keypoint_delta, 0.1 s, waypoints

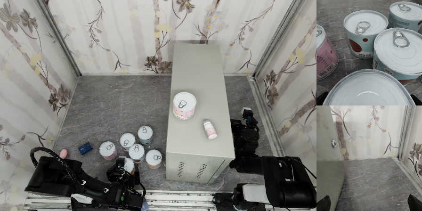R 353 762 465, 14 8 99, 99 3 -15, 94. L -170 890 260, 4 49 87, 100 1 -5, 93. Camera 926, -2 83 56, 100 2 0

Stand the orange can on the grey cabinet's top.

R500500500 L500499500465499502535502497
